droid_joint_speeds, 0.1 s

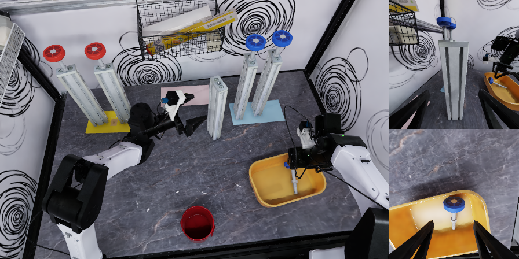R joints -8 90 63 -50 -3 -8, 322 -344 103, 24 2 -97, 0 -100 -2, 70. L joints -22 116 67 51 43 -1, 461 1 231, 43 -90 3, -90 -43 -1, 90. Camera 15 4 865, 50 1 -87, -1 -100 -1

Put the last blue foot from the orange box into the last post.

[0.03, 0.17, -0.19, 0.37, 0.01, 0.03, 0.25, -0.13, 0.16, 0.31, -0.16, -0.16, 0.01, 0.03]
